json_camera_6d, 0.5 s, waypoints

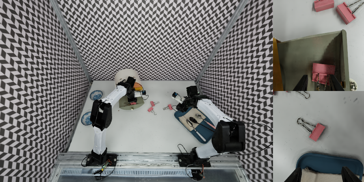R 341 116 878, -16 27 95, 66 -68 31, 61. L -10 71 930, 34 41 84, 12 87 -48, 31. Camera 880, -1 -63 -78
{"right": {"position": [0.341, 0.116, 0.878], "rotation": [-0.729, -0.681, 0.067, 0.664, -0.682, 0.306], "gripper": 0.061}, "left": {"position": [-0.010, 0.071, 0.930], "rotation": [0.932, -0.262, -0.251, 0.116, 0.871, -0.476], "gripper": 0.031}}

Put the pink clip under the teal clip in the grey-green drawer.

{"right": {"position": [0.335, 0.119, 0.894], "rotation": [-0.880, -0.475, 0.002, 0.420, -0.775, 0.472], "gripper": 0.066}, "left": {"position": [-0.038, 0.042, 0.889], "rotation": [0.925, -0.306, -0.223, 0.168, 0.859, -0.483], "gripper": 0.032}}
